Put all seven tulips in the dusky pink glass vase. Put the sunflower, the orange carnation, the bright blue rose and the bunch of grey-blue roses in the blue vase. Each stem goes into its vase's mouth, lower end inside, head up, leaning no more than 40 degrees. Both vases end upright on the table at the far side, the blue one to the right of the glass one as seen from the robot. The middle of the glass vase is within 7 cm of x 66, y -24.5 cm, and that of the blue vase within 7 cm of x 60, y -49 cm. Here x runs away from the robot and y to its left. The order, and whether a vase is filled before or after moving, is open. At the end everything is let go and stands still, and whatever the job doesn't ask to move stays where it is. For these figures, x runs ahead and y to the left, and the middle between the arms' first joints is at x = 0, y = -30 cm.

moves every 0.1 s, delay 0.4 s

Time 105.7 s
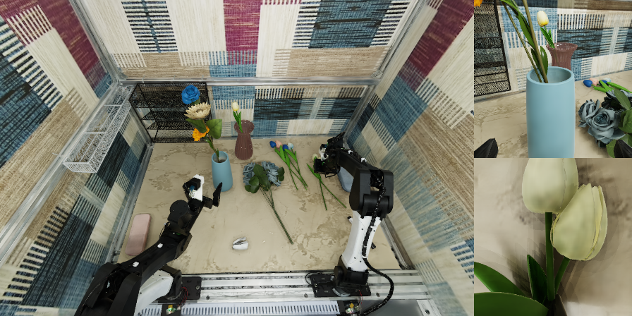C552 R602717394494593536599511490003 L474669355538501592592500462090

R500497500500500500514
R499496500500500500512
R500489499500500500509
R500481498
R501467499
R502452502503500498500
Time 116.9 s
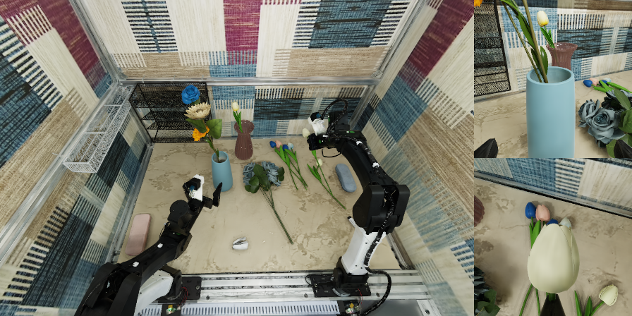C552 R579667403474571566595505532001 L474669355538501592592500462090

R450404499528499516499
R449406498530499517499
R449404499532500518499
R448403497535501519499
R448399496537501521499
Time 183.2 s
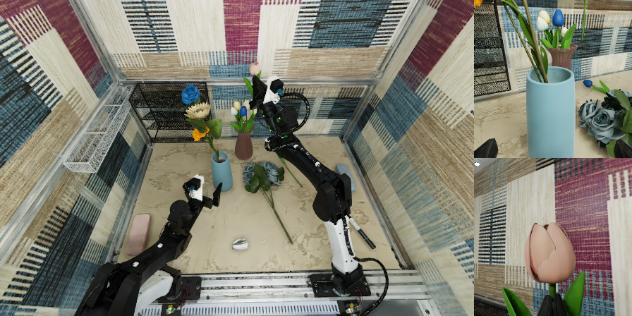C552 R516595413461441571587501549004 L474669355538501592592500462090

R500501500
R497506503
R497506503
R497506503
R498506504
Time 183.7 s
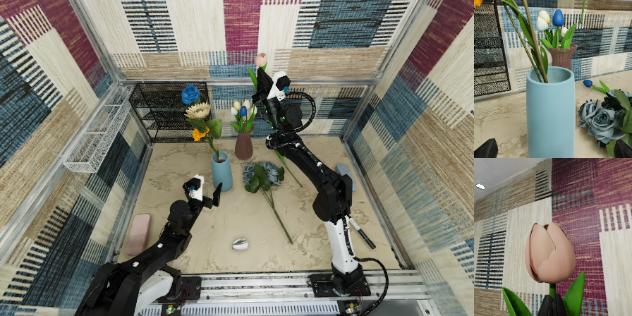C552 R519586409466432565588501547004 L474669355538501592592500462090

R498505504
R498505503
R498505503
R499504502
R499502501
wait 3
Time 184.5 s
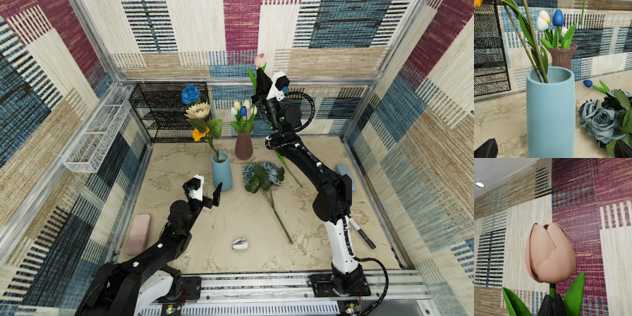C552 R518588409465434566588501547004 L474669355538501592592500462090

hold
R498505504502500501496
R496510508504501501496
R492520515505501502496
R489530522506501502496
R487536525502501500496
R487535524499501499496
R489534521497501498496
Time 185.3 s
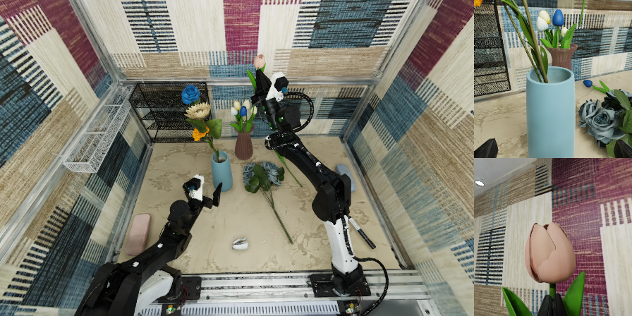C552 R518589410466433566588501547004 L474669355538501592592500462090

R490532518496500498496
R490543517496500497496
R489555517495500498496
R494565517494499501496
R500570517493499504496
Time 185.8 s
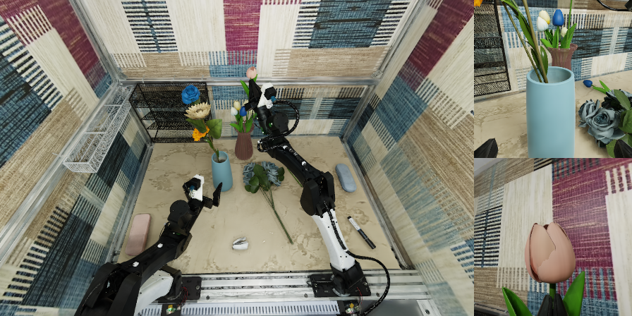C552 R513604420465435567588501547004 L474669355538501592592500462090

R509566514493499509496
R517558511494499513496
R519546507497499514496
R517537504499500513496
R515527503501500510496
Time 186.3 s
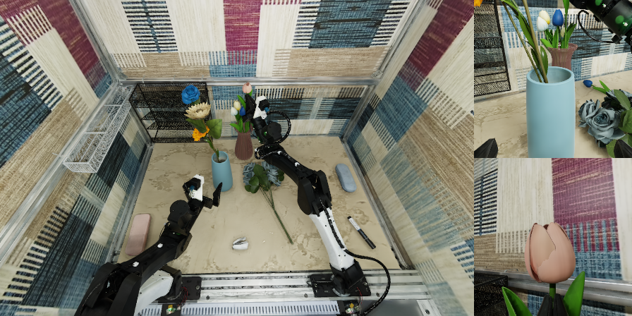C552 R510625426463443574588503547004 L474669355538501592592500462090

R513522502502500507496
R511513501502500505496
R510508501502501504496
R509506502502501503496
R508506502502501503496
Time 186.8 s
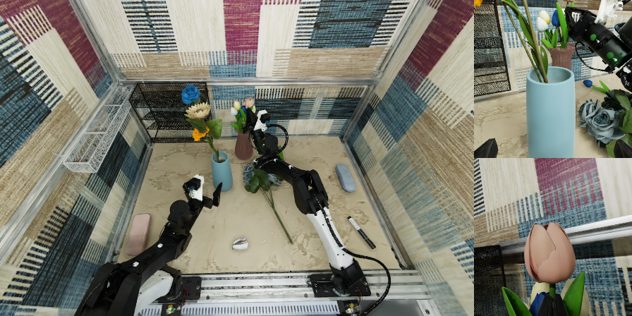C552 R512643428468445577587516547004 L474669355538501592592500462090

R507507502
R507507503
R506507503
R505503502
R503497500
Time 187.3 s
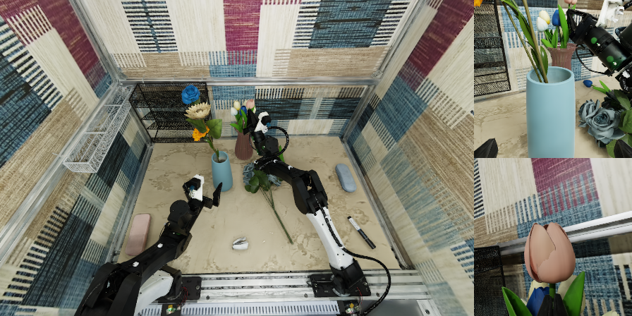C552 R513643427469444577587517547004 L474669355538501592592500462090

R501494499
R500495498
R499495499
R499496499
R499497499
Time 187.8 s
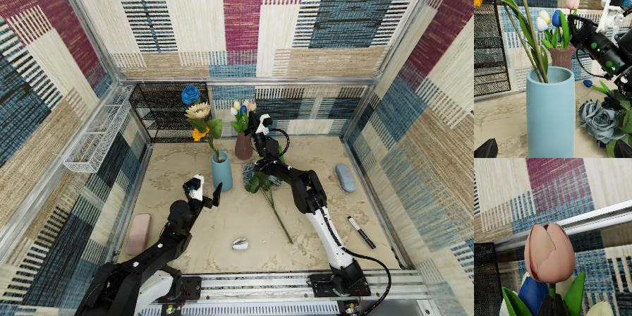C552 R515646428471443577587518546004 L474669355538501592592500462090

hold
hold
hold
R499497500500500499540
R499494499500500499540
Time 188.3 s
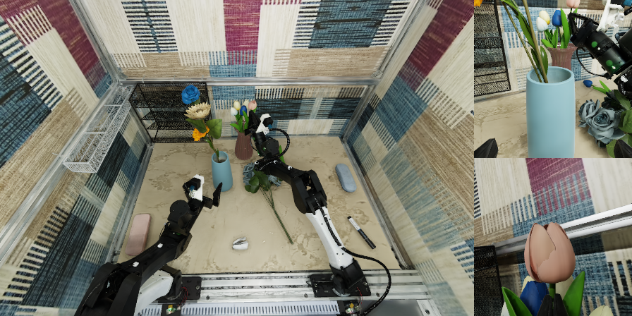C552 R515645428471442576587518546004 L474669355538501592592500462090

R500490499500500499532
R500486499500500499506
R504483488
R508479478
R516472459
R522457442504500502500
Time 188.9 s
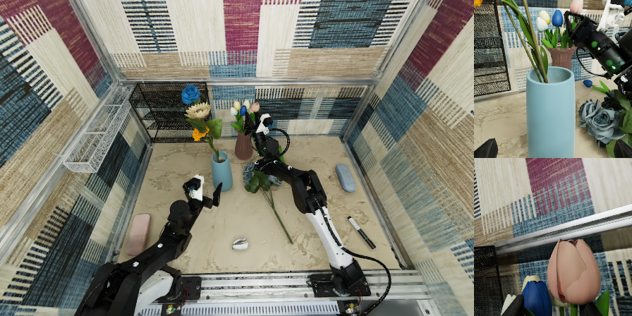C552 R515645428471442576587518546046 L474669355538501592592500462090

R532454433502500501500
R536457430500500499500
R537486453488499492500
R536514478476499486500
R533544502465498480500
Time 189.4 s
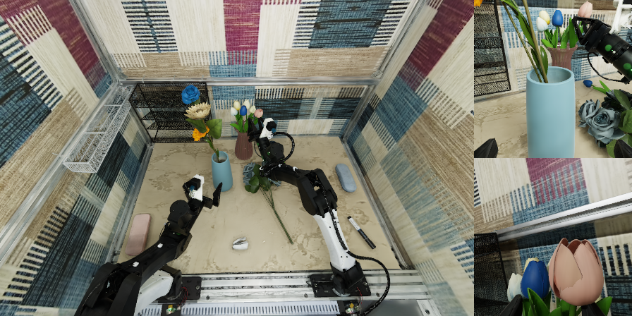C552 R519648419469451581588518545047 L474669355538501592592500462090

R532569516457498476500
R528583519452496474500
R524589515450495474500
R523582511452495474500
R524573506454494475500
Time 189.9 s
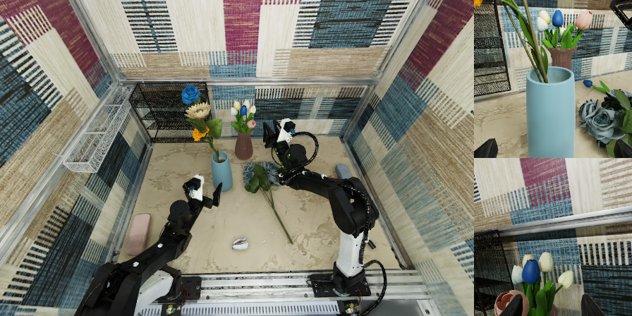C552 R535643406466471589590516540047 L474669355538501592592500462090

R525574504455494475500
R526587502452495475500
R527596497450495475500
R527594492451495476500
R524577486458495480500
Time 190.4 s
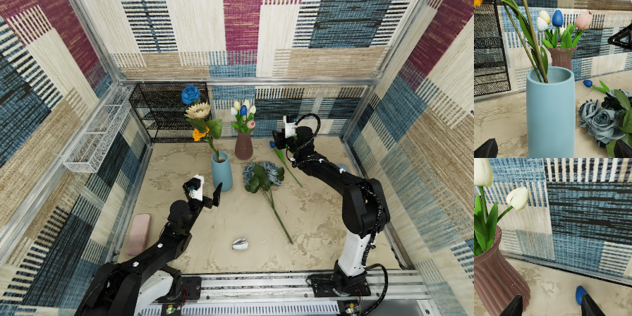C552 R548665416466532588594509533047 L474669355538501592592500462090

R522562481464496483500
R516542477474497488500
R511528477482497492500
R507519479487498495500
R505513485492498497500
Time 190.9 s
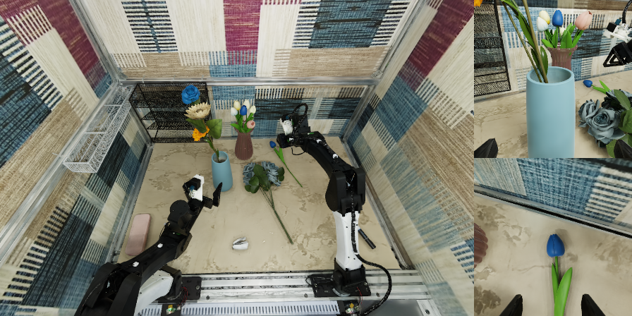C552 R556689423477572565595502532047 L474669355538501592592500462090

R504509490494498498500
R503509492495498498500
R503508493496499498500
R502506496
R501504498
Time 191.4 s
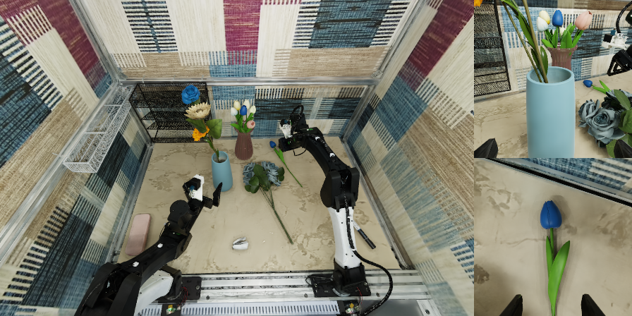C552 R559695419481583553594500533047 L474669355538501592592500462090

R501504499
R500504499
R500503499
R500503499
R500503500
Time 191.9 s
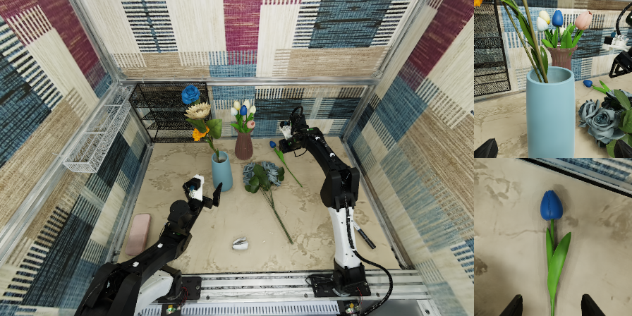C552 R560696417482585550594500534047 L474669355538501592592500462090

R500502500
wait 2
R495507511503499502478
R491512522505499503478
R484523539510497504488
R478527553514496506500
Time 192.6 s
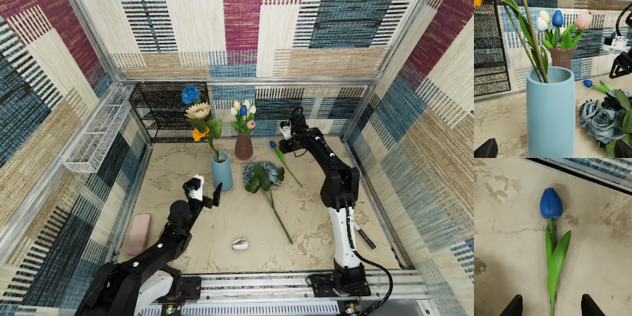C552 R560697417482585549594500534047 L474669355538501592592500462090

R479525546514496506500
R482521535512497505500
R485508521510497504500
R487497517509497504500
R488494514508497504500
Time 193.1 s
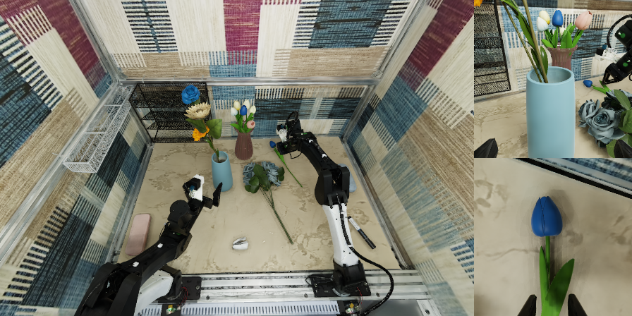C552 R558710426481583552594500535026 L474669355538501592592500462090

R489497510506497503500
R490498507504497503500
R490497505504498502500
R491495504503498502500
R491495504503498502500
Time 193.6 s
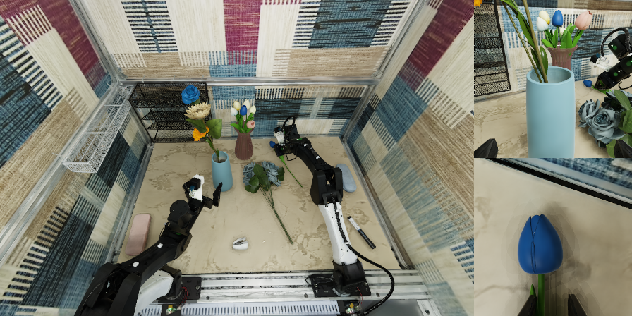C552 R556718432479579557594500535026 L474669355538501592592500462090

R492495503502498502500
R492495503502498502500
R493495503502498502500
R494495503502498502500
R495495502
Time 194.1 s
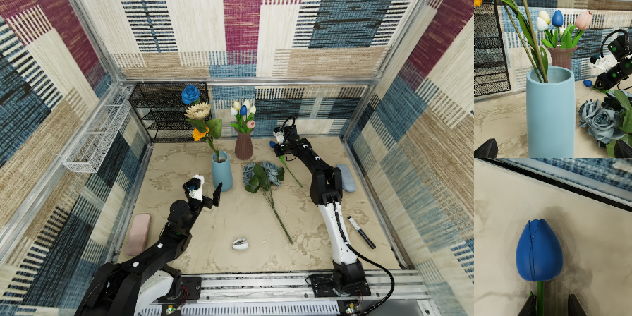C552 R556718433478579558594499535026 L474669355538501592592500462090

R496495502
R497495502
R498496502
R499497501
R500500500
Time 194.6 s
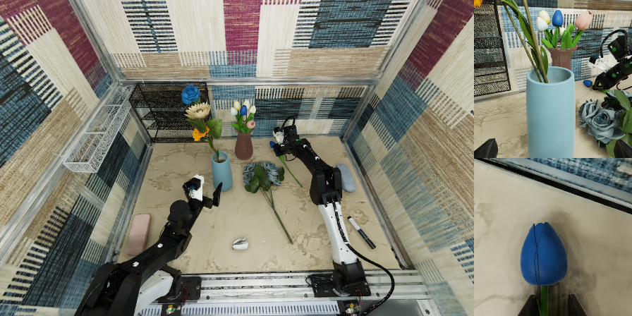C552 R555718433476578558593501537026 L474669355538501592592500462090

hold
hold
R501500500500501500473
R501500500500501500473
R501499499500501500490
hold
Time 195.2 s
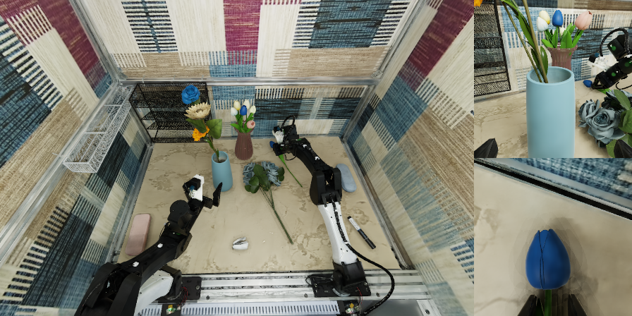C552 R554717434476577559593501537026 L474669355538501592592500462090

R500486500504500502500
R500472502509500503500
R498443501516500507498
R495417501522500510498
R491392499526499513498
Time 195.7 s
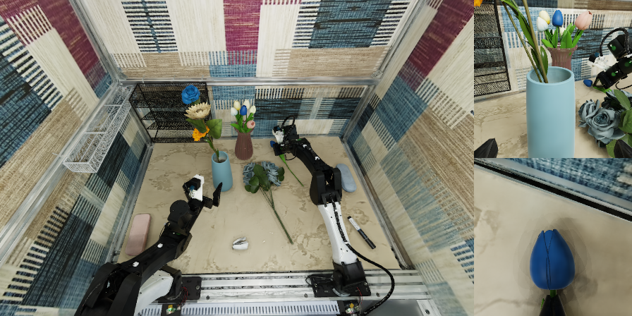C552 R554717434475577559593501537002 L474669355538501592592500462090

R488372499529498514498
R486366495528498515498
R485372489526497515498
R485384484523497514498
R486393481520496514498
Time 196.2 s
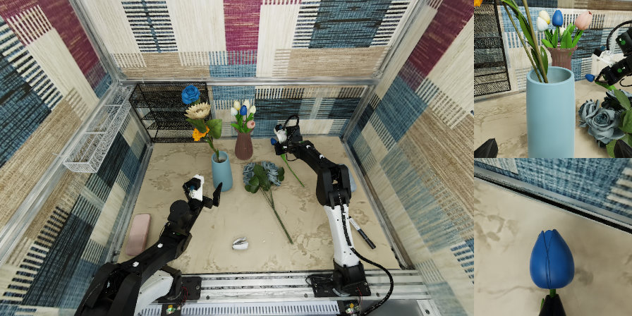C552 R552701431470565570592501539002 L474669355538501592592500462090

R487396479520496514498
R488395477521496515498
R487391474523496516498
R486389471525496516498
R485389469527496518498
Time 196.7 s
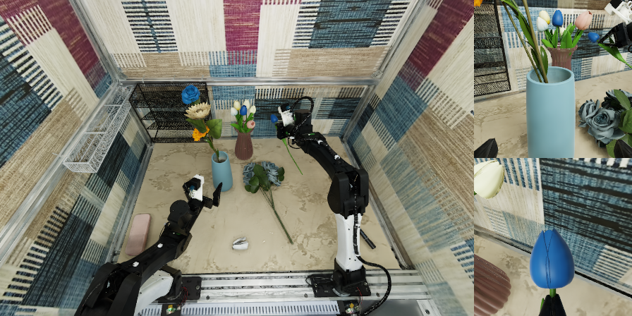C552 R547665429459541582590503543002 L474669355538501592592500462090

R485389466528495519498
R486391464530495520498
R486390461532494521498
R487390459535494523498
R487389457537494524498
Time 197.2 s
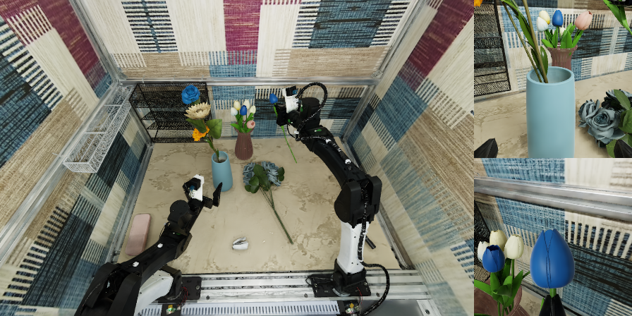C552 R539630422450508586586505550002 L474669355538501592592500462090

R490401462541495528498
R493415470544497531498
R497453485537499528498
R501486499528500525498
R508496501516501518498
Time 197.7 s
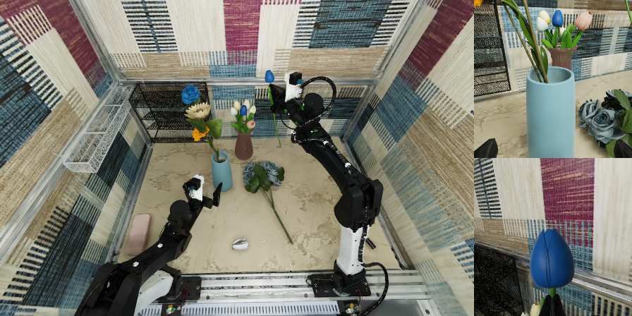C552 R530602414445470578581504559002 L474669355538501592592500462090

R513487494511502513498
R516477487507502509498
R515473485506501508498
R513479489503501506498
R511483493501501505498
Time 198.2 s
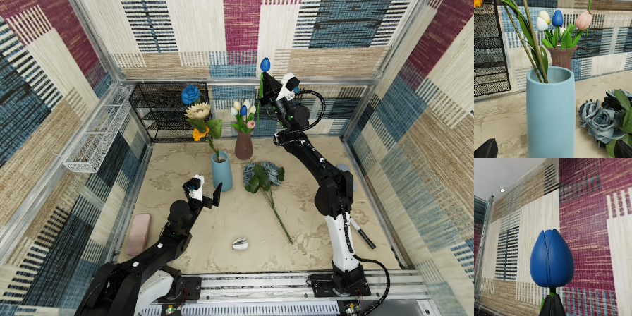C552 R523593414454432557578500563002 L474669355538501592592500462090

R509485494501501504498
R508486494501501503498
R506487494
R504489494
R502493496
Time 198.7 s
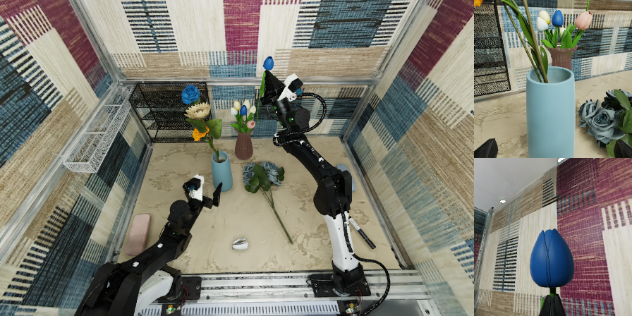C552 R525590412458427554578501562002 L474669355538501592592500462090

R500498499
R499502502
R498505503
R498505503
R498505503
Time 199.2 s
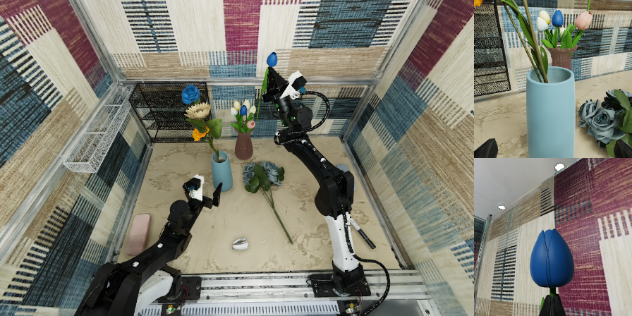C552 R527585409461425553579502562002 L474669355538501592592500462090

R498505503
R498505503
R498505503
R498505503
R498505503
R496509506500499501498
R493514509501498502498
R489524515501496504498
R484536522502495505498
R482549528498493504498
R483554529496491502498
R489554525495489502498
R495549518497487503499
